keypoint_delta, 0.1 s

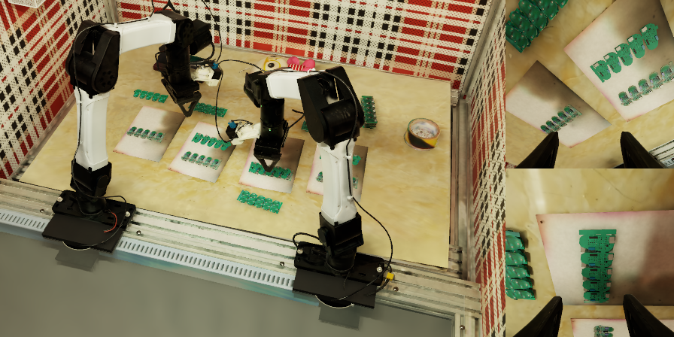R 47 1010 968, 1 100 -3, 25 2 97, 58. L -190 948 1107, -3 100 -2, 51 0 -86, 58. Camera 1068, 0 73 68, 100 0 0

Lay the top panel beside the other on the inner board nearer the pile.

R498499501499501498501500507 L482472499518501509488499498
